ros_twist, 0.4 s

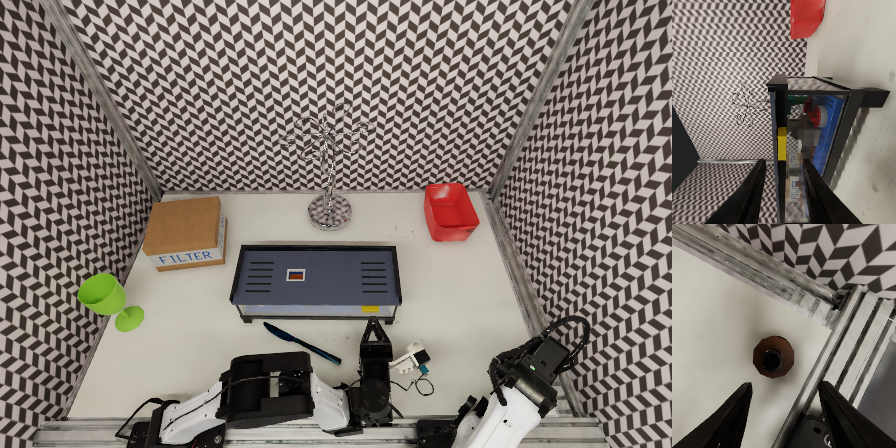R 86 -433 66, 19 -42 -89, -88 -48 4, 68. L 209 -119 117, 100 -1 0, 0 -1 -100, 35. Camera -119 -37 889, 63 0 -78, 0 -100 -1

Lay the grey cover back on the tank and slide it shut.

right_twist: {linear: {x: 0.000, y: 0.000, z: 0.005}, angular: {x: 0.00, y: 0.00, z: 0.00}}
right_gripper: {position: 0.069}
left_twist: {linear: {x: 0.000, y: 0.000, z: 0.001}, angular: {x: 0.00, y: 0.00, z: 0.00}}
left_gripper: {position: 0.034}
